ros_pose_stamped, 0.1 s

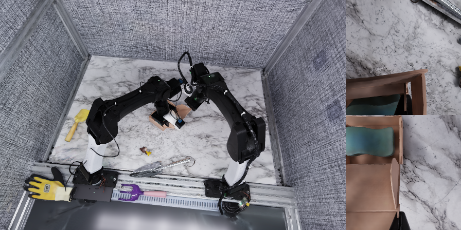R 356 -106 151, 15 23 -96, 82 -57 -1, 1. L 260 -3 108, -25 -21 -95, -78 62 7, 1. Camera -106 -50 915, 46 3 -89, 9 -100 2
right_pose: {position: {x: 0.3558, y: -0.1063, z: 0.1511}, orientation: {x: -0.878, y: -0.457, z: -0.121, w: 0.069}}
right_gripper: {position: 0.0007}
left_pose: {position: {x: 0.2598, y: -0.0029, z: 0.1083}, orientation: {x: 0.435, y: -0.885, z: 0.037, w: 0.159}}
left_gripper: {position: 0.0010}

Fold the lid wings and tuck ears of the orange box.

right_gripper: {position: 0.0000}
left_pose: {position: {x: 0.2565, y: -0.0066, z: 0.1132}, orientation: {x: 0.431, y: -0.886, z: 0.042, w: 0.168}}
left_gripper: {position: 0.0339}
